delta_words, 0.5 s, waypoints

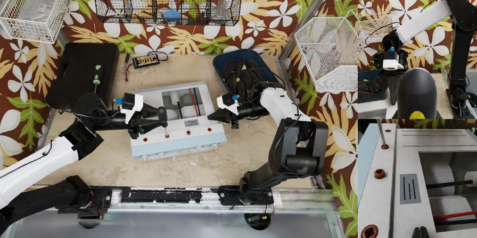R 126 653 361, -93 37 -4, -5 -3 100, 0. L -40 510 281, 100 -1 5, 5 4 -100, 27. Camera 834, 1 88 48, 100 -1 0

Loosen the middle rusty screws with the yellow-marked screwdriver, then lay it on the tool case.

R right 5 down 17 near 7 tipnear 2 ccw 1 tipright 4 L right 2 down 9 away 9 tipnear 3 ccw 33 tipleft 1 close 27
